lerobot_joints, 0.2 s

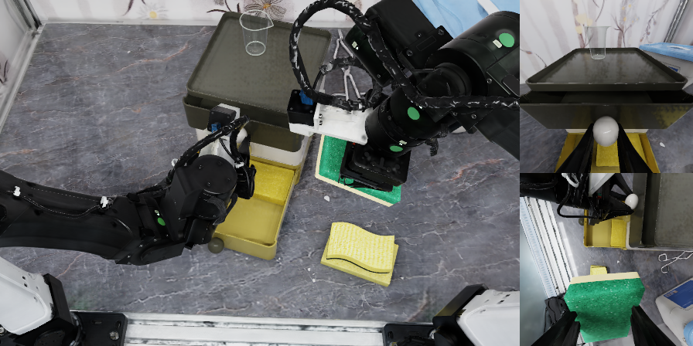R joints 40 73 87 -83 -6 -36, 180 -126 272, 18 30 -94, 97 -23 11, 57. L joints -61 87 31 35 -46 -13, 284 34 169, 94 -25 -23, -26 -97 -2, 29. Camera -146 -26 773, 52 3 -85, 4 -100 -1
{"right_j1.pos": 39.8, "right_j2.pos": 73.2, "right_j3.pos": 86.8, "right_j4.pos": -83.1, "right_j5.pos": -5.6, "right_j6.pos": -36.0, "right_grip.pos": 60, "left_j1.pos": -60.7, "left_j2.pos": 86.5, "left_j3.pos": 31.3, "left_j4.pos": 35.4, "left_j5.pos": -45.9, "left_j6.pos": -13.3, "left_grip.pos": 31}

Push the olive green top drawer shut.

{"right_j1.pos": 43.6, "right_j2.pos": 78.1, "right_j3.pos": 90.2, "right_j4.pos": -81.4, "right_j5.pos": -4.3, "right_j6.pos": -32.4, "right_grip.pos": 56, "left_j1.pos": -66.7, "left_j2.pos": 79.2, "left_j3.pos": 25.8, "left_j4.pos": 31.2, "left_j5.pos": -52.8, "left_j6.pos": -17.1, "left_grip.pos": 26}
